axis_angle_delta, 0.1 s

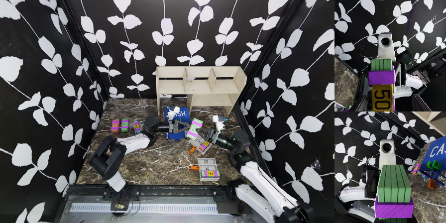R 234 -103 293, 43 90 5, 48 -18 -86, 26. L 250 -50 302, -9 -98 17, -51 20 84, 56. Camera -134 55 883, 64 0 -77, 1 -100 1

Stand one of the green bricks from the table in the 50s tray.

right position: 0.0 0.0 0.0; gripper: 1.0
left position: 0.6 -1.2 -0.9; rotation: 0.51 0.76 0.40 2.1; gripper: 5.6
